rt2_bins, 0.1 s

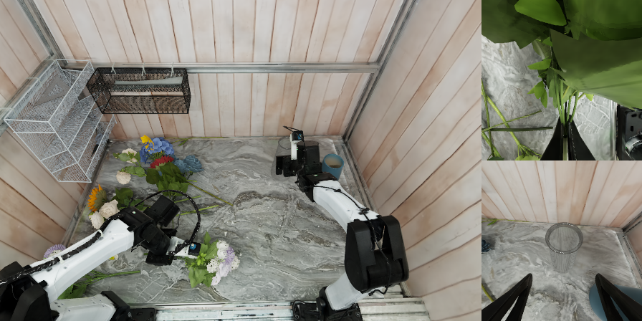R 465 -242 192, 83 7 -55, 9 -100 0, 93. L 164 156 93, -2 -21 -98, -99 16 -2, 6. Camera -117 -42 901, 63 -2 -77, -3 -100 0

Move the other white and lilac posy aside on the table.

0 128 128 128 128 128 128 0 128 128 123 128 128 128 255
